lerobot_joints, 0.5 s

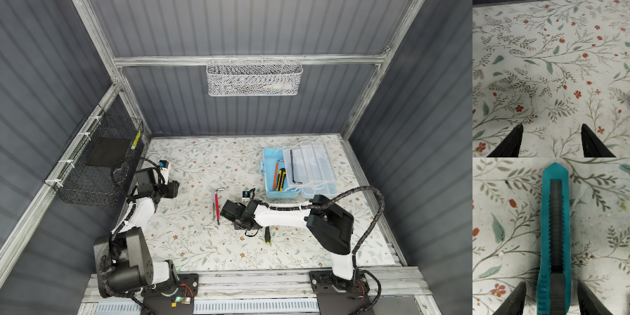R joints 62 113 73 -38 22 61, 232 19 20, 40 0 -92, -1 -100 0, 48. L joints 14 78 43 -10 17 15, 367 346 110, 71 -12 -69, -15 -99 2, 56. Camera -122 54 884, 63 0 -77, -2 -100 -2
{"right_j1.pos": 62.3, "right_j2.pos": 113.5, "right_j3.pos": 73.3, "right_j4.pos": -38.3, "right_j5.pos": 21.7, "right_j6.pos": 61.1, "right_grip.pos": 54, "left_j1.pos": 13.7, "left_j2.pos": 78.1, "left_j3.pos": 42.7, "left_j4.pos": -9.8, "left_j5.pos": 16.8, "left_j6.pos": 14.8, "left_grip.pos": 62}

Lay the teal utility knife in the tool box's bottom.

{"right_j1.pos": 62.3, "right_j2.pos": 113.5, "right_j3.pos": 72.5, "right_j4.pos": -37.5, "right_j5.pos": 21.7, "right_j6.pos": 61.1, "right_grip.pos": 55, "left_j1.pos": 13.7, "left_j2.pos": 78.1, "left_j3.pos": 42.7, "left_j4.pos": -9.8, "left_j5.pos": 16.8, "left_j6.pos": 14.8, "left_grip.pos": 63}
